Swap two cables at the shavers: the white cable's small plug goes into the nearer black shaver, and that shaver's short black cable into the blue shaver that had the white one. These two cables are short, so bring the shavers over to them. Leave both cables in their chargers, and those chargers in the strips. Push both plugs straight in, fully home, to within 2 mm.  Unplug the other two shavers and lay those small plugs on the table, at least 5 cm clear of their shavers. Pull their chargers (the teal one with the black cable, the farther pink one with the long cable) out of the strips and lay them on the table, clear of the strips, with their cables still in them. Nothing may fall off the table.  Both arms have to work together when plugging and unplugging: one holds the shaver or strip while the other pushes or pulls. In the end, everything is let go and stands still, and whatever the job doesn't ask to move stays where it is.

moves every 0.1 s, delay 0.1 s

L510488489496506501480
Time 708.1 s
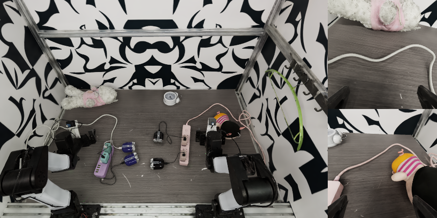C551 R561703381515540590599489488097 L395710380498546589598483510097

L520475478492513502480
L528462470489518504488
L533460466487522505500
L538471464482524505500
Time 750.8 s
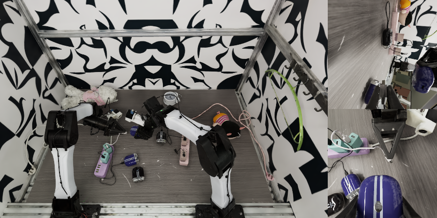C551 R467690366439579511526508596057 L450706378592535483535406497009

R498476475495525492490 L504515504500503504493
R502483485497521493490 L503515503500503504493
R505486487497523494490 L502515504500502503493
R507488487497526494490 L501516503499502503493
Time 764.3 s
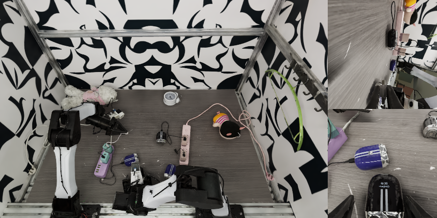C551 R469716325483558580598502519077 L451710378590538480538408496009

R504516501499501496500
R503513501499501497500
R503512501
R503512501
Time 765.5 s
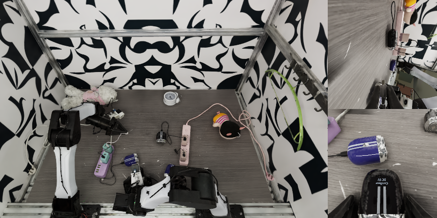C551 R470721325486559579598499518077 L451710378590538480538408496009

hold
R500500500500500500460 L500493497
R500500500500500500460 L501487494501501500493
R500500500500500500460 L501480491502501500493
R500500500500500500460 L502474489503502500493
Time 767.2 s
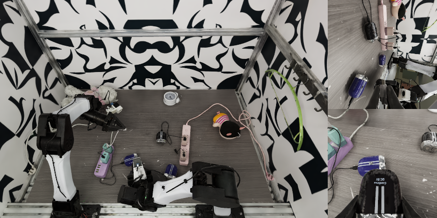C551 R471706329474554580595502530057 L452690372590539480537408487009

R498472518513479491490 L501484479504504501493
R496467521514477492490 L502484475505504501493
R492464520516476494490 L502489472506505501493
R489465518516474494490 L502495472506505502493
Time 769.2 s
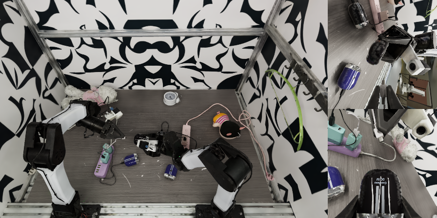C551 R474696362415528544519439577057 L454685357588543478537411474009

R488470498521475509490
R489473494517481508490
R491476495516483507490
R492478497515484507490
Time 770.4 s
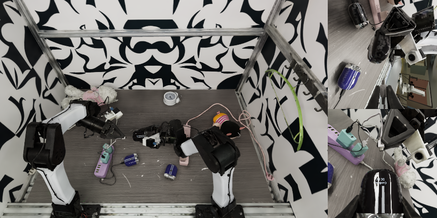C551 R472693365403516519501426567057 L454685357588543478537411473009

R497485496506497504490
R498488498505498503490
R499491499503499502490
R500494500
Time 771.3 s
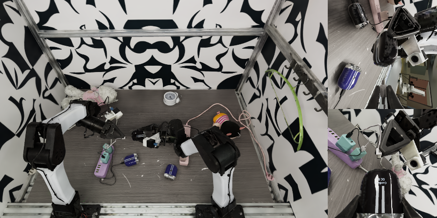C551 R471690364402511517502422563057 L454685357588543478537411473009

hold
hold
R501502501
R501503501
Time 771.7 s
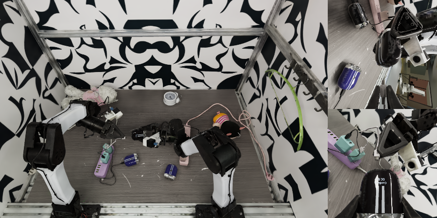C551 R471689364402511517502422562057 L454685357588543478537411473009

R500503501
R500503500
R500503500 L502499501
R500503501 L504497502
R500502501 L506497503500501500493
R500502500 L507495505
R500502500 L507494507
L507494509
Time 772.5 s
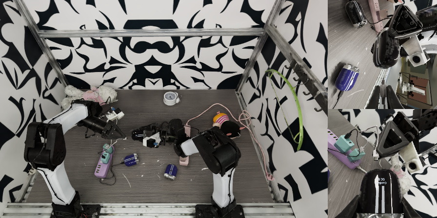C551 R471689364402511517502422562057 L456685357587543476536411473009

L504496508
L503497507
L501497507
L501497507
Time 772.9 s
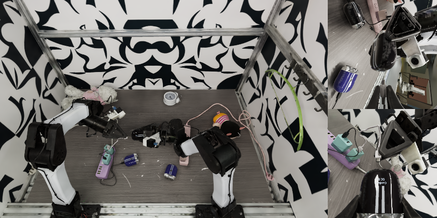C551 R471689364402511517502422563057 L457684357587543476537411473009

L501497507
L501497506
L501498505
L501501503
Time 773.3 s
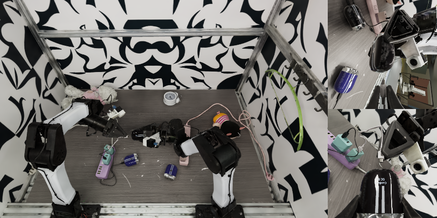C551 R471689364402511517502422563057 L457683358587544477537411472008

L501501502
L500502502
L500502501
L500502501
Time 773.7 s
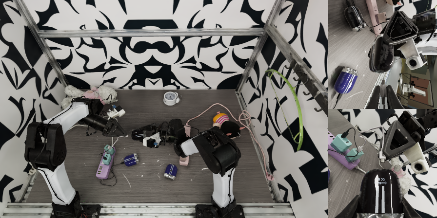C551 R471689364402511517502422563057 L457683359587543477537411472008

L500502501
hold
hold
hold
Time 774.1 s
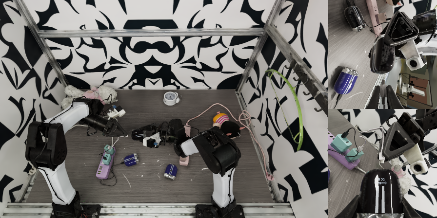C551 R471689364402511517502422563057 L457684359587543477537411473008

hold
R497500500 L497500500499501500493
R494500501 L493500501
R495500501 L493500500
R493500501 L492500497
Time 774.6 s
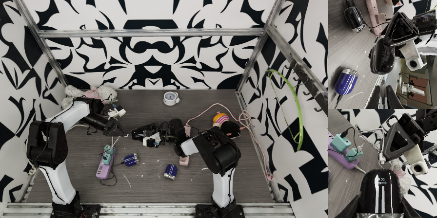C551 R471689365402511517502422562057 L457684360587542476536411473008

R491502499 L490500497
R491502499 L491500497
R490503499 L490500498500502501493
R490504500 L490501497
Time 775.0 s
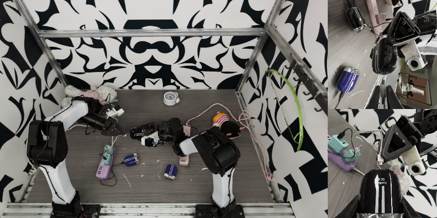C551 R469688365402510517503422562057 L455683360588542476535410473008

R491504500 L491501497
R494505500 L492502495499502502493
R496505499 L494503495499502502493
R497505499 L495503495499502502493
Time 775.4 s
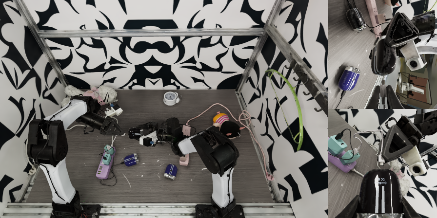C551 R467688365402511517503422562057 L454683360588541476534410472008

R497505499 L496503496499502502493
R497505499 L496503496499501503493
R497504499 L496503497499501503493
R498501499 L497503497
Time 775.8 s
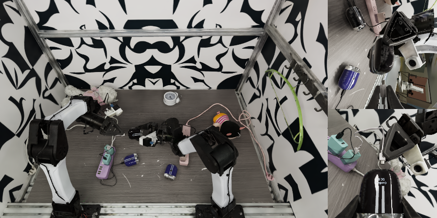C551 R467689365402511517502422563057 L453683360587542475535410472008

L498502497
L499501498
hold
hold
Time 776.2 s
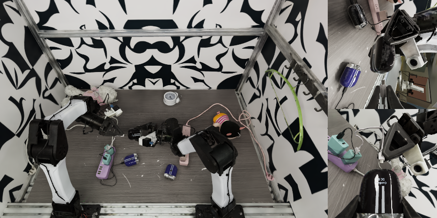C551 R467689365402512517502422563057 L453684359586543474536411473008

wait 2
L499500501
L498500502
L500501503
L502501503
L504502504
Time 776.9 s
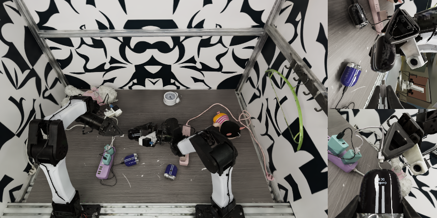C551 R467689365402512517502422563057 L452684359586543474536411473008

L505502504
L505502505
L505503505
L507503506
L509503506
L510504506
L511504507
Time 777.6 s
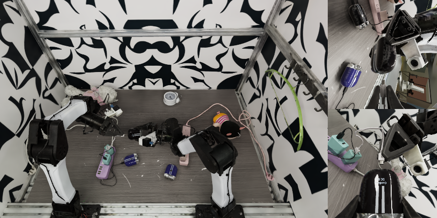C551 R467689365402512517502422563057 L453684360586544474537411473008

L509503507
L507503506
L506502506
L505502505
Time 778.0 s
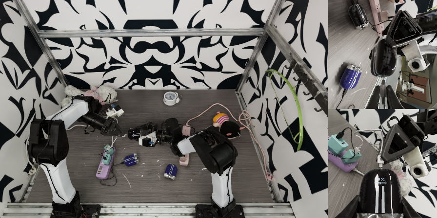C551 R467689365402512517502422563057 L454685360586544474537411473008

L505501505
L505501505
L505501505
L505500504
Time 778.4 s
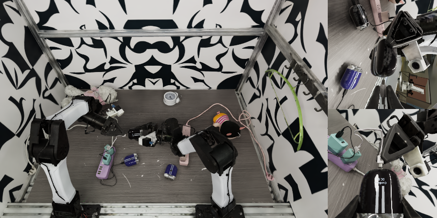C551 R467690366402512518502423563057 L454685361586544474538411474008

R500498498 L505499503
R499498498 L504499502
R499498498 L502498500
R500498499 L501498500
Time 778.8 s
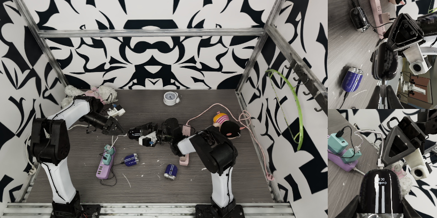C551 R467690366402512518502423564057 L455686361586544475537412472008

R500498499 L501498499
R500498499 L501498499
R499498499 L501498499
R500498499 L500498500
R500498499 L500498499
R500498499 L500498499
R499499499
hold
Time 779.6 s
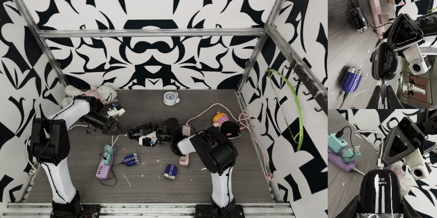C551 R467689366402512518502423563057 L455685362586544475537411473008

hold
hold
hold
hold
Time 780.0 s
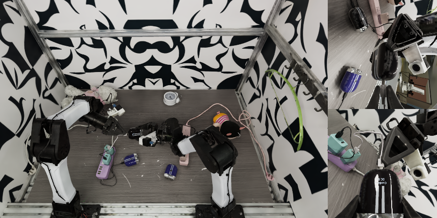C551 R467689366402511518502422563057 L455685361587543475537411473008

R497498496501498501490 L502500500501500499493
R495495493502497501490 L504500501502501498493
R492491489503494503490 L506500502503501497493
R489487484504492503490 L508500503504501496493
R487484481505490504490 L509500503504501496493
R485481477506488505490 L511500504505501495493
R484481476506488505490 L511500505505502495493
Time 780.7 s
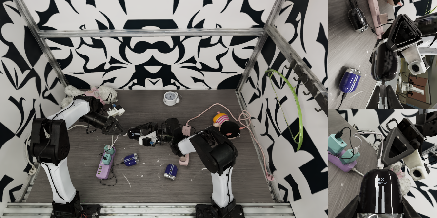C551 R467688366402511518503422562057 L456685362587542475536410473008

R484480475506487505490 L511501505506502495493
R485483476505488504490 L509502505506502497493
R486483477505489504490 L509502506506501496493
R486483477505489504490 L509502505507499496493
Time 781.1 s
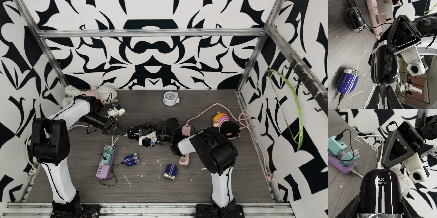C551 R466688365402510517503421561057 L456684361587541474535410474008

R486483477505489504490 L508502504507498496493
R486483478505489504490 L509501505507498498493
R486481479506489505490 L509499507507499502493
R486480480506490505490 L510498509506504502493
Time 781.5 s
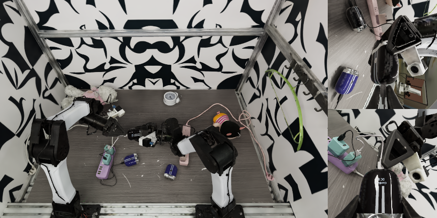C551 R466688365402511515501422562057 L456685360588540476535409478008

R486481480506490505490 L510499510507509501493
R486481479506490505490 L510500510508510497493
R486484478505489504490 L509504508508509492493
R485486475504488503490 L508505503509503491493
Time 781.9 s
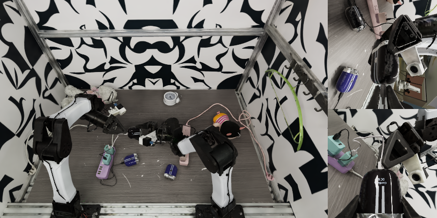C551 R467687366402509518504421561057 L456684362586541471535409475008

R485485475505488504490 L507505501510498490493
R485485476505488504490 L507504502509497495493
R486484479505490504490 L507500503509499500493
R491488488504494503490 L506499505508500503493
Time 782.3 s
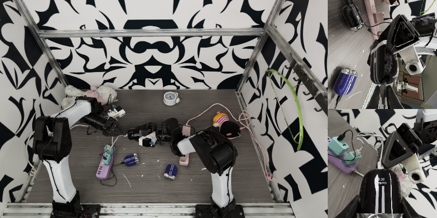C551 R466688365402511516502422563057 L456685361589537473531408478008

R496494495502497501490 L504500504507501504493
R499498499501499500490 L502501503507501504493
R502502503500501499490 L499501501506501504493
R501502502 L499501501507502504493
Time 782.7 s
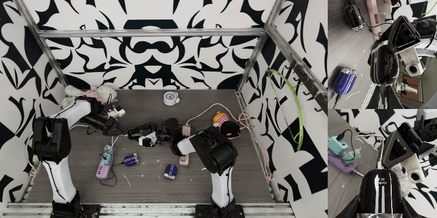C551 R467689365402511517502422563057 L456685361589538474533408479008

L499501501507502504493
L499501501507502504493
L499501501507502504493
L499501501507502504493
L499501501507502504493
L499501501506502503493
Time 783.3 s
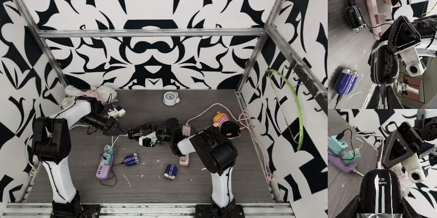C551 R467689365402511517502422562057 L456685361588540474534409477008

L499501501504501502493
hold
hold
hold
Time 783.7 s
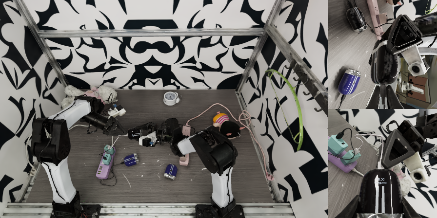C551 R467689365402511517502422562057 L456685361587542474535410473008

hold
hold
L499500500500500500521
L499500500500500500521
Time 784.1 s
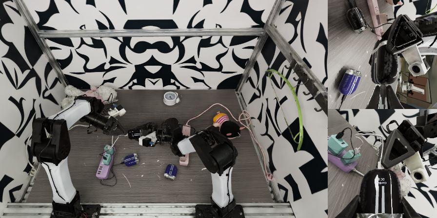C551 R467689365402511517502422562057 L456685361587542475535411472012

L499499499499499500517
R502501502 L499499498
R503502503 L499499498
R502502503 L499499497
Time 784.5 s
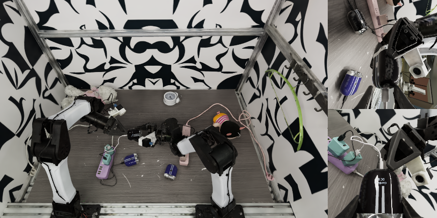C551 R466688364402511515501422562057 L457685362587543475535411471028

R502502503 L499500497
R502502503 L499500497
R502502503
R502502502 L496496505
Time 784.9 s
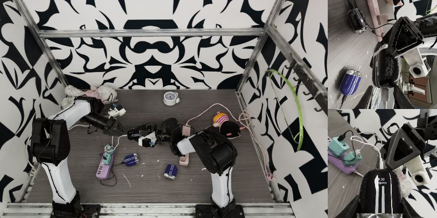C551 R466688364402511515501422562057 L456685361587542475536411472028

R501502502 L493493511
R501502501 L491490517
L489493521
R499508504493504495490 L490498518500501500500
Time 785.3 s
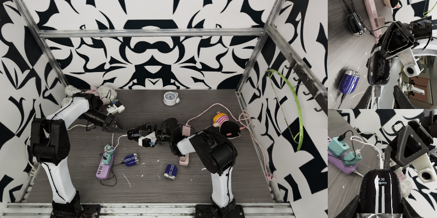C551 R466688364402511515501422562057 L455680365588542477535411470028

R497514507488506491490 L493500513501501501500
R495518511483508487490 L496498512503501501500
R494516512482508486490 L497497514504500501500
R493516509481508484490 L498498519504499502500
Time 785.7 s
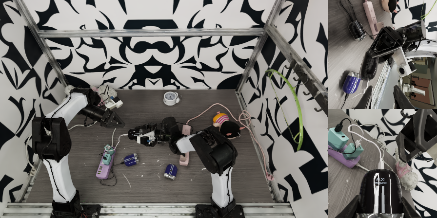C551 R465694369405523521498430571057 L454677369588543479535412468028

R494517506480507483490 L500499522503497503500
R494520503478505483490 L501501525501495503500
R495522500477503483490 L503505528500494504500
R495527494475499485490 L504506530500494504500
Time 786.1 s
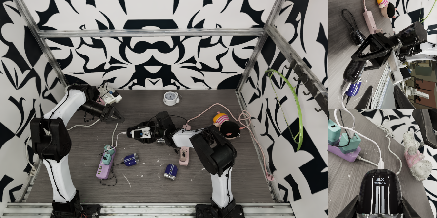C551 R463697373411540521494443582057 L454673373588544484537414466028

R495535489472496485490 L505506532500494504500
R495544481469493487490 L506507532500494505500
R494544474467491490490 L507508532500494505500
R494539469467489494490 L505510525500495505500
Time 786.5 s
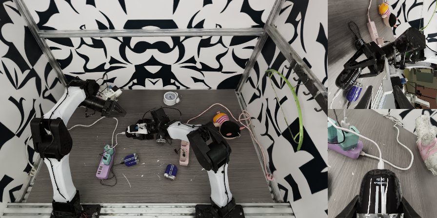C551 R461705373417554509486462592057 L456670380588545490540414468028

R492532468468488497490 L503513519500497504500
R493528472473490498490 L501515514500498504500
R495524475478492498490 L501515512501500503500
R497521478482494499490 L501515511501500503500
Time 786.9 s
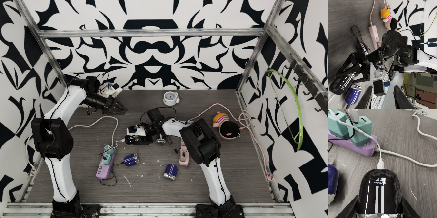C551 R459714369419558492478484596057 L456669382588546492542414470028

R497517481485495500490 L501515510501500503500
R496514484487496500490 L501513509
R496509486489496501490 L500508506
R496508487490496501490 L500502503
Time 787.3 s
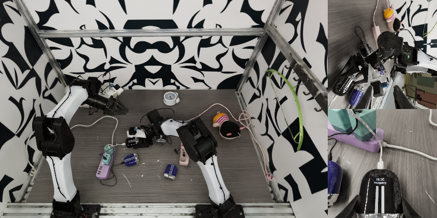C551 R459718368420559486477491597057 L456673384587548492544415471028

R497509487490497501490
R497512487491497500490
R498513487491497500490
R497511488491497500490
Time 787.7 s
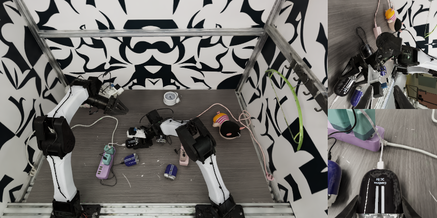C551 R459720368421559485476493597057 L456673385587549492545416470028

R497507488492497501490
R497505488492497501490
R498506487492497501490
R498506487492497501490
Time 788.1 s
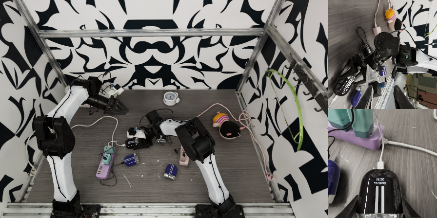C551 R459720368421559484476494597057 L456673385587549492545416470028

R498505487493497501490
R498505488493498500490
R499505490495499499490
R500505493496499499490
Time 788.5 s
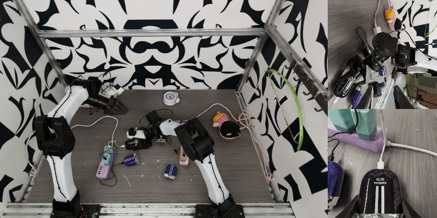C551 R458720366420557480474497597057 L456673385587549492545416470028

R501505496
R502505499
R502505500
R503505500
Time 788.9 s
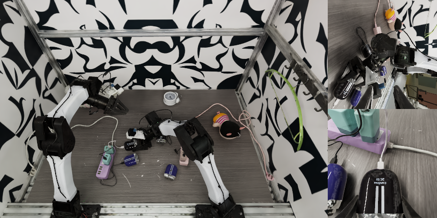C551 R458720365420556479473499596057 L456673385587549492545416470028

R503504500
R503504500
R502504500
R502504500
R502504500
R502504500
R502504500
R502502500500501498524
R502500500500501499524
R502499500500501499522
R500494502
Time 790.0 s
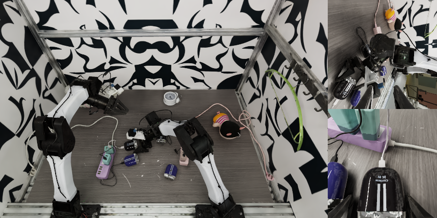C551 R458721364421557478473500596079 L456673385587549492545416470028

R500482502504501502500
R500470502506501504500
R500456502509501506500
R500441503512501508500
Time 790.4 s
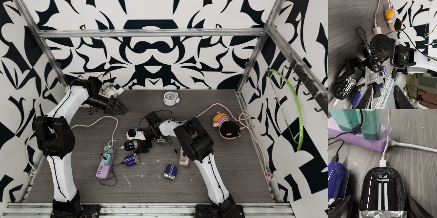C551 R459721363421557478474501596080 L456673385587549492545416470028

R496442507512500509500
R498437509513503509500
R502439508513506507500
R511449508511513502500
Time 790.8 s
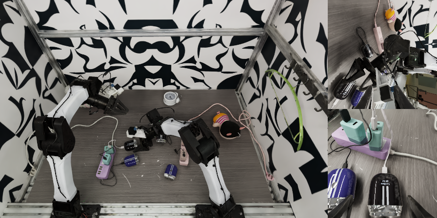C551 R460711363420557482475495597080 L456673385587549492545416470028

R516455511510519499500
R519463514508523497500
R521468516507525496500
R521470518506527495466
